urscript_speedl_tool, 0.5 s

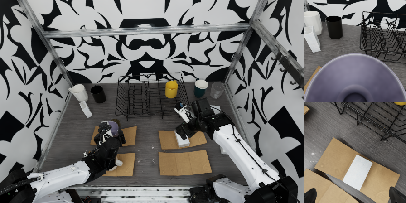R 136 681 389, -30 85 44, 77 -6 64, 94. L -227 713 383, -16 31 94, 98 -4 18, 83. Camera 868, -2 78 62, 100 3 0

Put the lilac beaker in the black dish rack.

speedl(in_tool([0.002, 0.000, -0.001, -0.01, 0.01, 0.00]), a=5) # right
rq_move(0) # right
speedl(in_tool([0.158, 0.210, 0.046, -0.28, 0.00, 0.09]), a=5) # left
rq_move(61) # left
